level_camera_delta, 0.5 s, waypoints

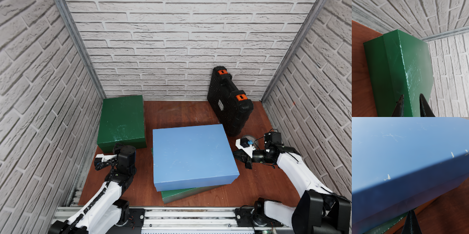R 267 713 354, -85 44 27, 31 1 95, 0. L -280 730 402, -52 33 79, 8 -90 43, 19. Camera 883, 1 78 63, 100 -1 0

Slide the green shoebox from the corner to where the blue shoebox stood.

R500500500500500500500 L487479518456535518481
